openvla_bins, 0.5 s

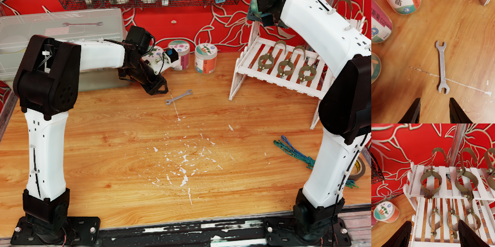R 236 -298 763, 37 -25 89, 90 32 -29, 61. L -79 -123 946, 44 26 86, 53 70 -48, 36. Camera 708, 1 -65 -76

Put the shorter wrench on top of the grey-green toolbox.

128 128 128 128 128 128 167 140 133 137 122 133 120 103
